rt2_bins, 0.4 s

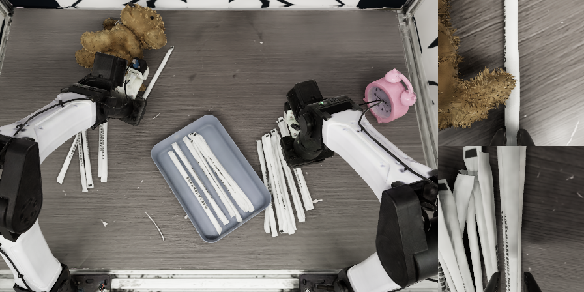R 290 -218 44, -2 0 -100, 23 -97 0, 16. L 437 182 14, 37 -16 -92, -41 -91 0, 7. Camera 52 -29 843, 32 0 -95, 0 -100 0

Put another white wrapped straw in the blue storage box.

0 128 128 120 128 128 128 209 127 127 128 128 127 128 238
